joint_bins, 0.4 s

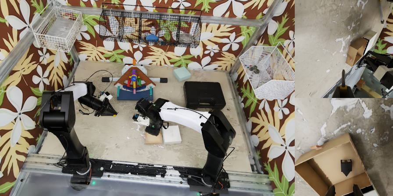R joints 55 105 78 -61 4 -17, 201 -28 69, 7 -1 -100, 95 -31 7, 24. L joints 5 102 63 -66 54 4, 265 194 93, -10 -81 -57, 19 -58 79, 11. Camera -158 2 876, 57 2 -82, 8 -100 3

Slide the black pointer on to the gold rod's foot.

128 129 129 127 129 129 69 131 157 150 132 145 100 0
